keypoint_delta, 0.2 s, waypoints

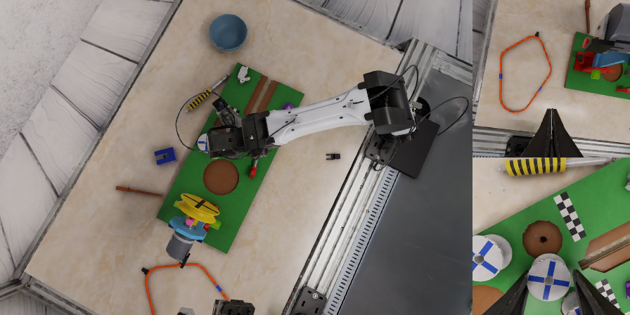R 3 802 174, -18 94 29, 81 -3 58, 61. L -35 650 -236, -36 91 21, 26 -11 96, 0. Camera 845, 0 99 13, 100 0 0

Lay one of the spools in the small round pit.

R500500500534499524466501476 L500500500
